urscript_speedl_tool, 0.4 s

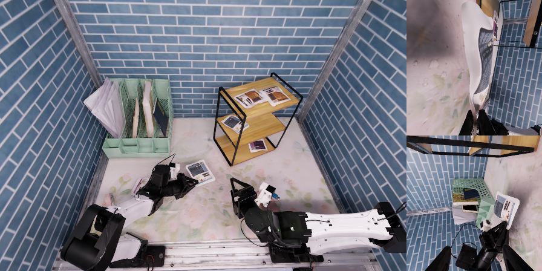R 122 653 313, -40 23 89, 11 97 -20, 61. L -17 792 397, 80 43 42, 39 -90 18, 5. Camera 898, 2 77 64, 100 -2 0

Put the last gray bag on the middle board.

speedl(in_tool([0.003, -0.001, 0.003, 0.00, 0.00, 0.00]), a=5) # right
rq_move(78) # right
speedl(in_tool([-0.053, 0.206, -0.006, -0.10, -0.36, 0.15]), a=5) # left
rq_move(255) # left
